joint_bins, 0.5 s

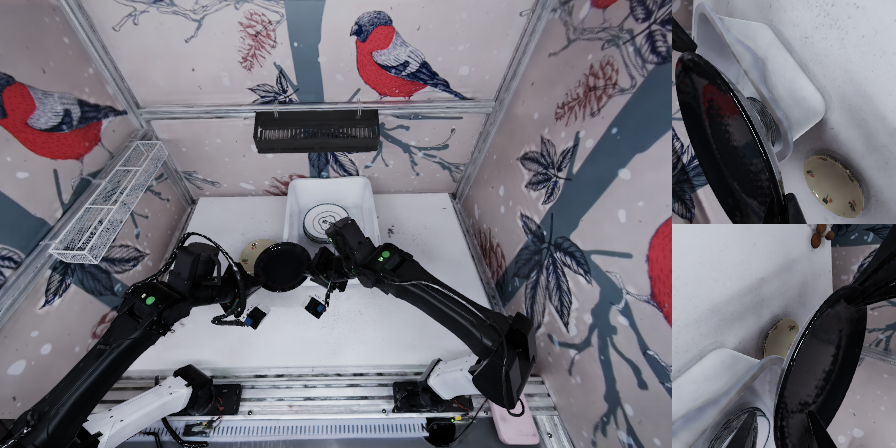R joints 46 79 74 -40 -18 -108, 233 8 254, 24 70 -67, 22 64 74, 30. L joints -28 53 57 -48 16 104, 216 136 246, 48 -56 -68, -44 51 -74, 4. Camera -121 -63 877, 64 1 -77, -1 -100 -2

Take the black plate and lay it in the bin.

129 128 127 129 129 129 82 128 128 128 128 128 128 0
